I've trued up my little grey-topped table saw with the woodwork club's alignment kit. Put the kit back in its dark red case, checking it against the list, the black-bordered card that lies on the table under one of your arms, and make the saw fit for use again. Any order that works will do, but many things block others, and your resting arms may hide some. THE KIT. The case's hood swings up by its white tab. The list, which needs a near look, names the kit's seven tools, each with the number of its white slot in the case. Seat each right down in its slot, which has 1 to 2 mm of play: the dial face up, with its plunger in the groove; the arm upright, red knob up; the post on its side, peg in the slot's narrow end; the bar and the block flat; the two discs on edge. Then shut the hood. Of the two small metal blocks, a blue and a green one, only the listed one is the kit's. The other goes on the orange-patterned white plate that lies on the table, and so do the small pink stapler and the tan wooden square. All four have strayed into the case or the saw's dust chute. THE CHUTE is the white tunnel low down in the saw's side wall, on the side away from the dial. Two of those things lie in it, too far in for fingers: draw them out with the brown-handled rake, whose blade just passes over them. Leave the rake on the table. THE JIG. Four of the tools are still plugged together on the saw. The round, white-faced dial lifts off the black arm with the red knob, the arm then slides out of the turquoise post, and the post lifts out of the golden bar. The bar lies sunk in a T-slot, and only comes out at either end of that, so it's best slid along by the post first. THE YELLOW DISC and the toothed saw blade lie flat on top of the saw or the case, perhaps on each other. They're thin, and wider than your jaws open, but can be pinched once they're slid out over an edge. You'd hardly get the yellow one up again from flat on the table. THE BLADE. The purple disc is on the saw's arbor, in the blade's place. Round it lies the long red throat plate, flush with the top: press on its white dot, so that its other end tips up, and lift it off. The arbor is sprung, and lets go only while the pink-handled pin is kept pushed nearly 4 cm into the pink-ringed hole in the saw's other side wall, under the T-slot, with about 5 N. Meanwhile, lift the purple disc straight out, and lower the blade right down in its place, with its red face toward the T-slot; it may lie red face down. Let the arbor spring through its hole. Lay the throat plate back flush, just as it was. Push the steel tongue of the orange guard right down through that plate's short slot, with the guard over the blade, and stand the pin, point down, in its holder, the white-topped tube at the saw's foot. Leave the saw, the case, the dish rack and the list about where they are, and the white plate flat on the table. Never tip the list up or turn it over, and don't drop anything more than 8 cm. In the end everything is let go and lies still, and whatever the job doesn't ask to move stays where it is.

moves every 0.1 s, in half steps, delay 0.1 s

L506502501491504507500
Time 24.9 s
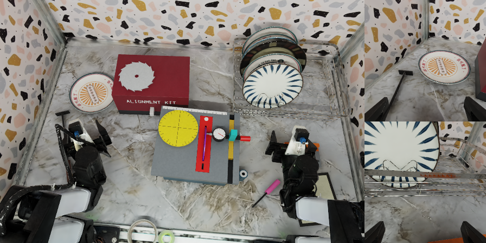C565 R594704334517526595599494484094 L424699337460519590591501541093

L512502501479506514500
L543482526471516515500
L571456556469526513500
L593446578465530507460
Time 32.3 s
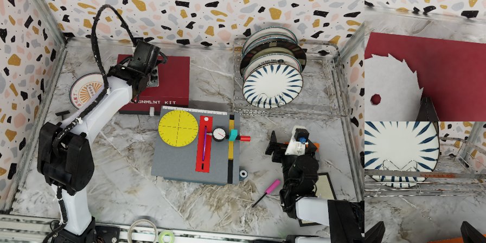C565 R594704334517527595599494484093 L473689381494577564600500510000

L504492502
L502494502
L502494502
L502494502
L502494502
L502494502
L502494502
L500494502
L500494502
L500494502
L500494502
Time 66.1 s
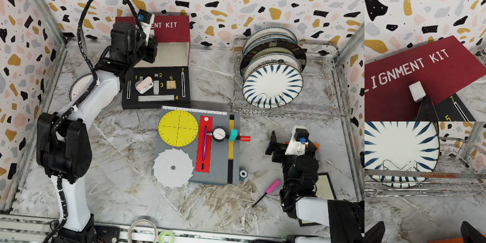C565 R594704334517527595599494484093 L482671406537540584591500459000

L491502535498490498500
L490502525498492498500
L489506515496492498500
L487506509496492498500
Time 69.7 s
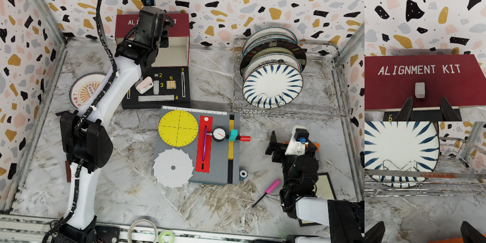C565 R594704334517527595599494484093 L482665410500548588600497501034

L487514493494494505500
L489512493494494505500
L491512495496496504500
L493510495496496504500
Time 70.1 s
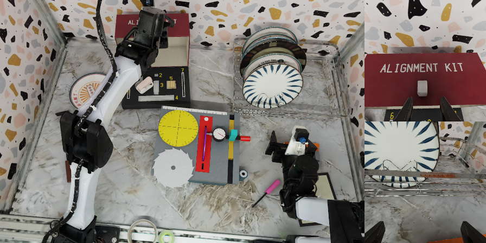C565 R594704334517527595599494484093 L481666410498549587600498503034

L498506496
L500506498
L500504498
hold
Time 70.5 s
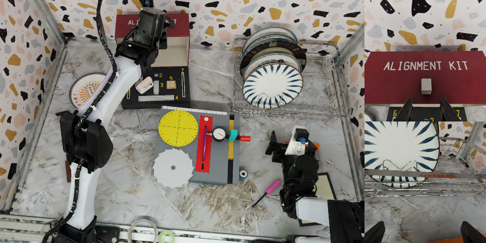C565 R594704334517527595599494484093 L480666409496550586600500505034

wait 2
L499512512498502500500
L496524524
L499528534
L498528540496502500500
L494514539500502500500
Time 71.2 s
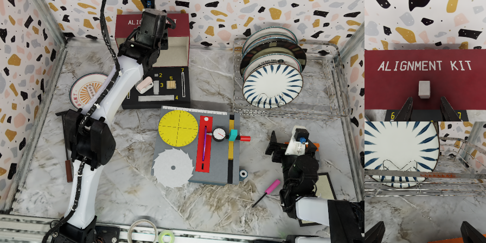C565 R594704334517527595599494484093 L480671412495551586600501505034

L493502535502502498500
L494498521
L499492512
L500496504
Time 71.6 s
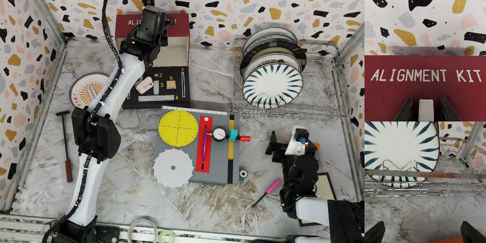C565 R594704334517527595599494484093 L480672417495551586600500506034

L500496504
L500496504
L500494504
L500496504
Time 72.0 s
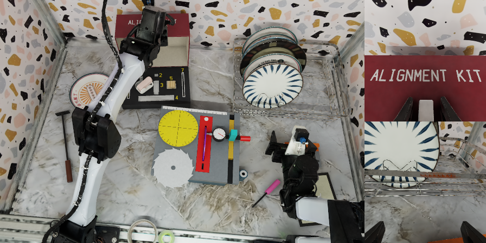C565 R594704334517527595599494484093 L480672417495551586600500506034

L498496502
hold
hold
L500502500500500502466
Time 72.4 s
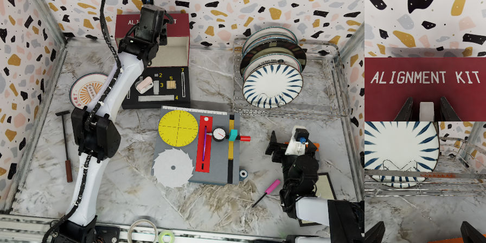C565 R594704334517527595599494484093 L480672418496551586600499505034

L500502500500500500466
L500502500500500500485
L500502500500500500487
L500502500500500500487
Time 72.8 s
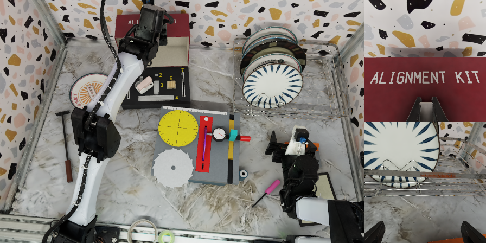C565 R594704334517527595599494484093 L480672418497551586600499504014

L500502500500500500487
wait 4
L508496495502506500490
L513492489504510500490
L516494480502514500490
L518496474500516500490
L515500466494516501490
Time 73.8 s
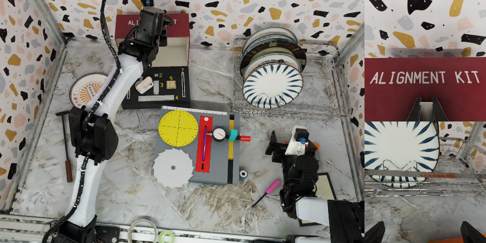C565 R594704334517527595599494484093 L480672417497549587600499504014

L514504461490518503490
L515506465488516503490
L513506469486516503490
L513506471486514501490
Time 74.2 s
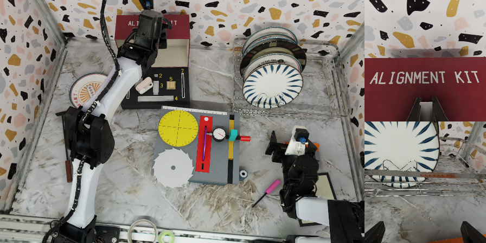C565 R594704334517527595599494484093 L480671415499547588600499502014

L513506471486514501490
L513506471486514501490
L512506473486514503490
L512506473486512503490
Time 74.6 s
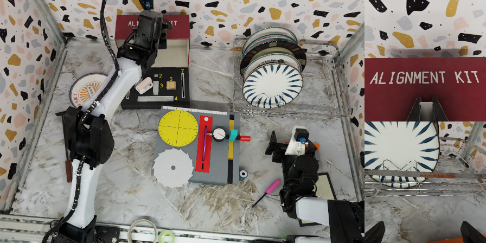C565 R594704334517527595599494484093 L480671415499547589600499502014

L512506475486512501490
L512506475486512501490
L510506477488508503490
L506506481490504503490
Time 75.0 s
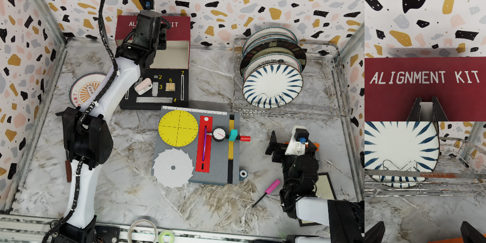C565 R594704334517527595599494484093 L480671414503549587600499498014

L501506488494500503490
L499504490
L497504492
L497504494
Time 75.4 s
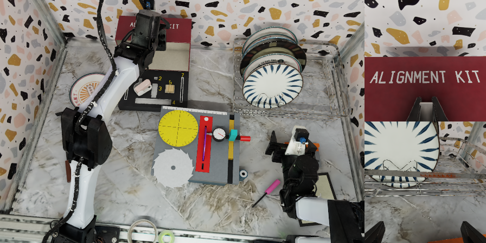C565 R594704334517527595599494484093 L481672413504551586600499495014

L497504494
L497504494
L498504496
L498504496
L496504496
L498504496
L498504496
L498502498
hold
L493524489482496504490
L490546479465498507490
L496526500472498505490
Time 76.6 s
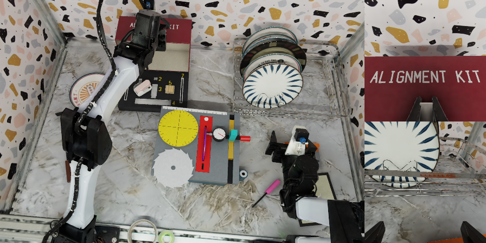C565 R594704334517527595599494484093 L481672412504554584600499495014

L501506530488498501490
L501506536
L503504528
L502504524508500499490
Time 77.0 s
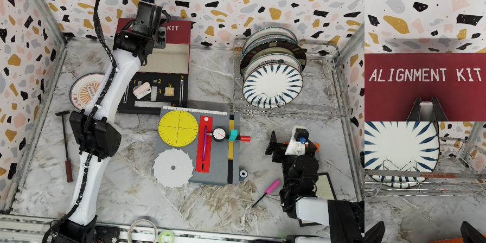C565 R594704334517527595599494484093 L480672412503563578600500496014

L502502524510500499490
L502504524508500499490
L502504524508500499490
L502502524508500499490
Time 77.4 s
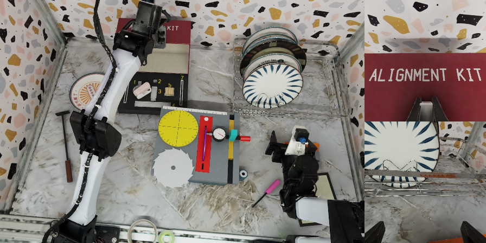C565 R594704334517527595599494484093 L480672412503563578600499496014

L502502524508500499490
L502502522508500499490
L502502522510500499490
L502502522510500499490
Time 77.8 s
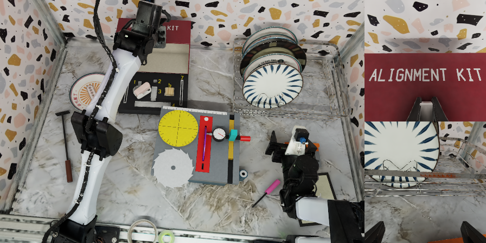C565 R594704334517527595599494484093 L480672412503563578600500496014

L502502520508500499490
L504502520508500499490
L504502520508500499490
L504502520508502499490
L504502520508502499490
L504502520508500499490
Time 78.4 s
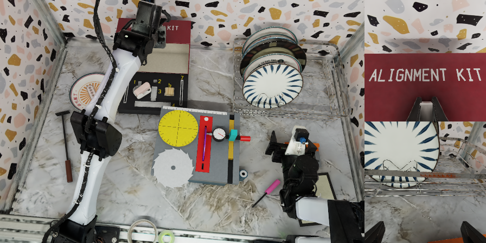C565 R594704334517527595599494484093 L480672412503563578600499496014

L503502516508500499490
L503500516506500499490
L503500514506500499490
L503500510
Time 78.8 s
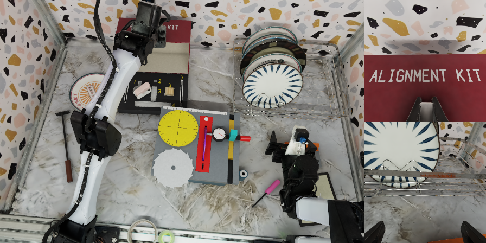C565 R594704334517527595599494484093 L481672413504561579600499496014

L503500510
L503500510
L503500510
L503500508
L503500508
L503500508
L503500508
L503500508
L503500508
L503500508
L503500508
L503500506
L503500506
L500500504
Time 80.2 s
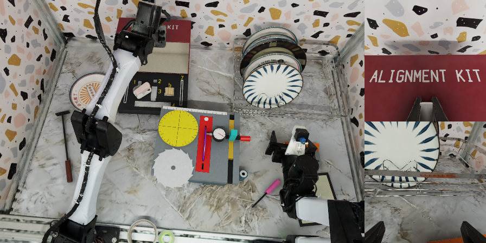C565 R594704334517527595599494484093 L481672413504561579600499496014

L500500500
L500500498502500500519
L499498494500500500519
L499498490498500498516
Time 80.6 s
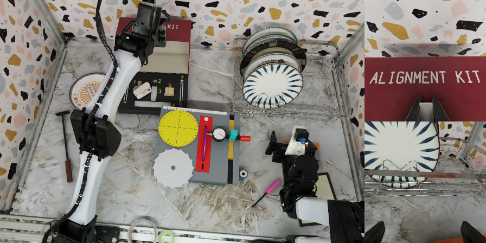C565 R594704334517527595599494484093 L481673415504558581600500495023

L497490484494498497500
L494490480494498497500
L492490479492496497500
L492492479492496497500
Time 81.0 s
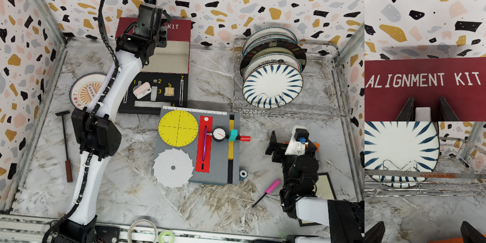C565 R594704334517527595599494484093 L481674416504557582600501494032

L492492481492496497500
L492492481494498499500
L494492482
L495492488
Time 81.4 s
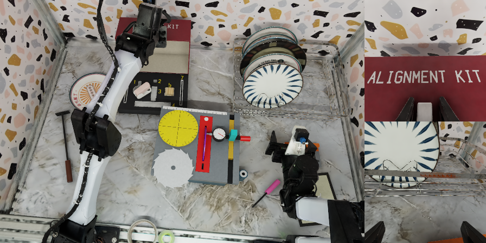C565 R594704334517527595599494484093 L481674415504559581600500496032

L497492494
L500494500
L500494502
L500494502
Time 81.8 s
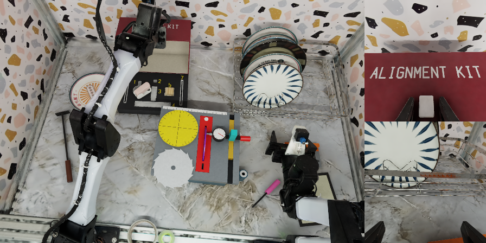C565 R594704334517527595599494484093 L481674414503561579600500496032

L500494502
L500494502
L500494504
L500494504
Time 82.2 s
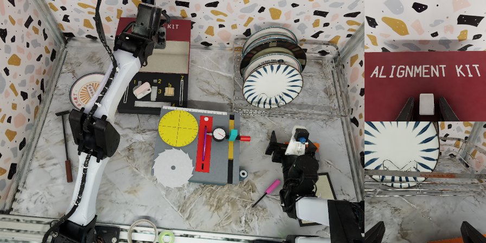C565 R594704334517527595599494484093 L480674413503561579600500496032

L503494506
L501494506
L501480490
L500466474
L501464444497508506500
L503462423491516513500
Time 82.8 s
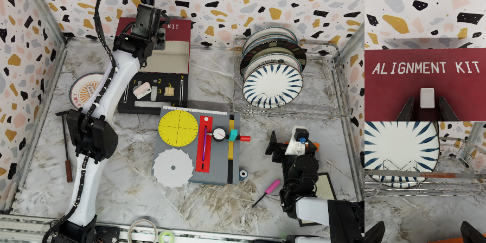C565 R594704334517527595599494484093 L480673410504562578600500495032

L491470400478544528516
L475484384468570543516
L462526387460588548509
L449566398456596548500
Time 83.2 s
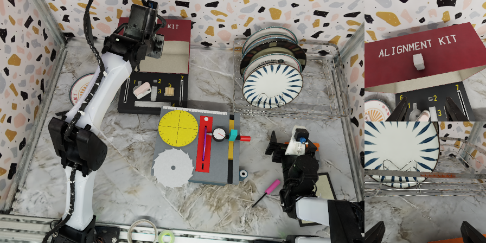C565 R594704334517527595599494484093 L480666396512569571596510474047

L446616415451594541500
L455648424449592533500
L468660433450580521500
L475662444455566510500
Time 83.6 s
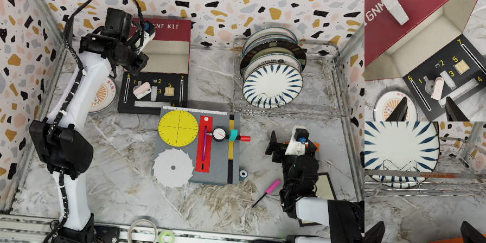C565 R594704334517527595599494484093 L470678384522585549576517437047

L484662461458548504500
L489660471460532502500
L498628478468518501500
L500602480474510500500
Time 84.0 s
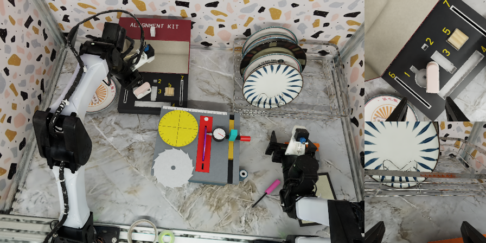C565 R594704334517527595599494484093 L466697380527592529560507420047

L501568486482506500500
L501550492486504499500
L501544494488504499500
L501544492488504499500
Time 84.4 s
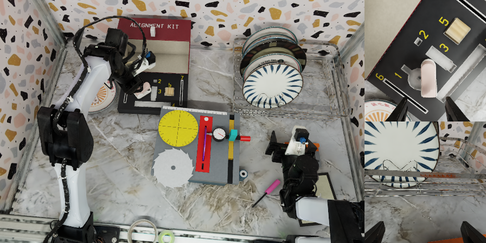C565 R594704334517527595599494484093 L466702378527593524559504419047

L501544492488504499500
L501542492488504499500
L499538492488502499500
L499524494492502499500
L497506494
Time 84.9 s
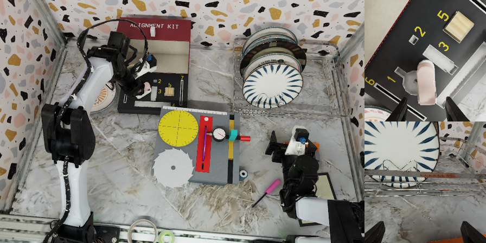C565 R594704334517527595599494484093 L467707378528594520557500418047

L498496496
L498496496
L498496496
L498496496
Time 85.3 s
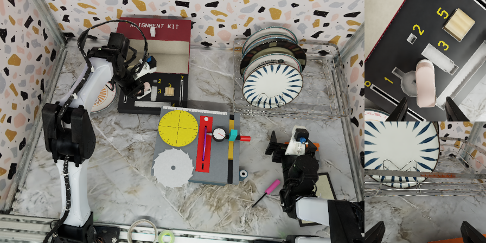C565 R594704334517527595599494484093 L466708378528594519557499418047

L500494498
L500494500
L500494500
L500494502
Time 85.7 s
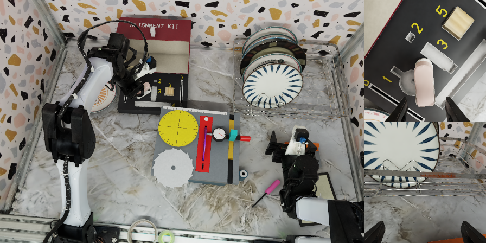C565 R594704334517527595599494484093 L466708377528594518557498418047

L500494502
L500494502
L507504511504496498500
L514512521505490493500
L516522521505492493500
L516532517504494496500
L515542507
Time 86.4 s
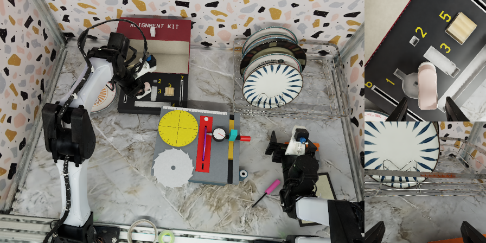C565 R594704334517527595599494484093 L467708379529593520559499419047

L516544503496498498500
L514538503
L511530505
L511524505
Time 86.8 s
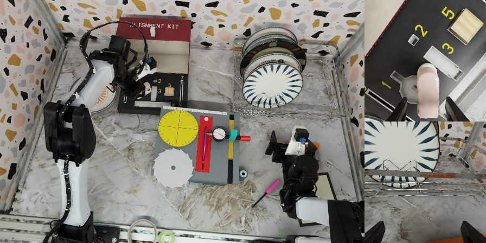C565 R594704334517527595599494484093 L467711379529594520559499420047

L511520505
L511520505
L511520505
L510518503
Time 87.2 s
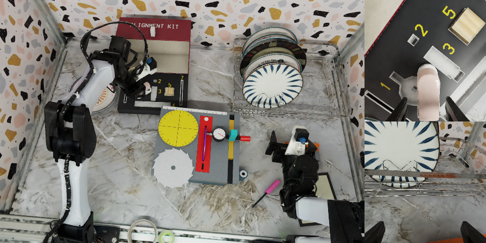C565 R594704334517527595599494484093 L467712379529594520560498420047

L508512501
L506506499
hold
hold
